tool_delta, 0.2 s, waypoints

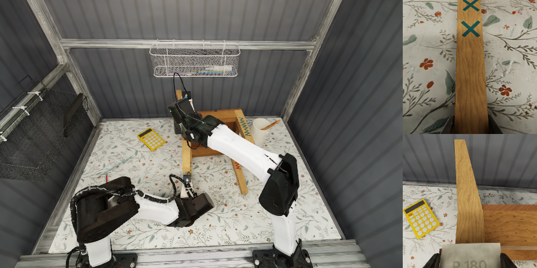R -49 513 560, -12 51 85, 99 1 14, 54. L -44 784 372, -3 65 76, 100 0 3, 28. Camera 805, 1 73 68, 100 -2 0

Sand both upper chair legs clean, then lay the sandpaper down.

R473500513499494497495 L500500500500500500491
